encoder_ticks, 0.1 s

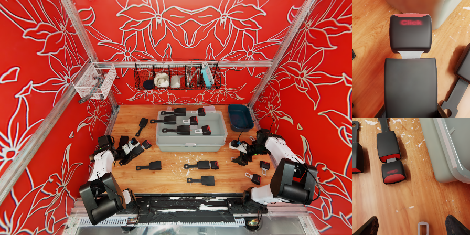R joints -17 83 54 -65 -39 -98, 241 -269 113, 14 62 -77, 98 -20 2, 74. L joints 27 72 42 -42 37 75, 261 322 99, 47 -45 -76, -77 -62 -11, 48. Camera -129 66 887, 65 0 -76, 0 -100 0
1855,2994,2658,1313,1600,934,74,2353,2870,2522,1565,2473,2900,48

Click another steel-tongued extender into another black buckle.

1791,3044,2672,1294,1681,864,74,2209,2982,2579,1737,2358,2558,4
